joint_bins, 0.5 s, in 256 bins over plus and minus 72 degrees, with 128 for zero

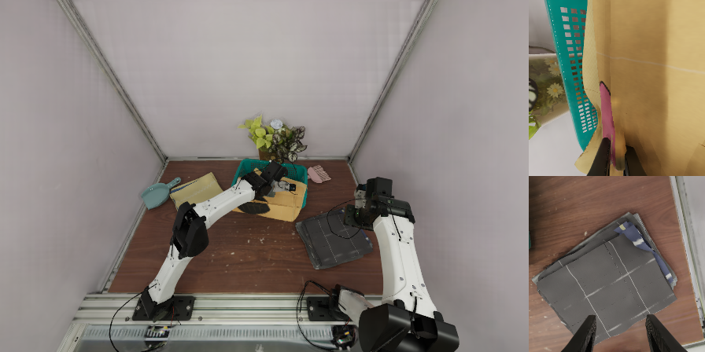R joints -18 70 67 -66 -1 -2, 253 -382 179, 35 -9 -93, -26 -97 0, 45. L joints -47 135 126 -43 -25 62, 466 -80 133, 68 -10 -73, -72 13 -69, 9. Camera -54 -64 798, 65 1 -76, 0 -100 -1

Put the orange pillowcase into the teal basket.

128 128 128 128 128 128 121 134 154 144 137 134 131 68
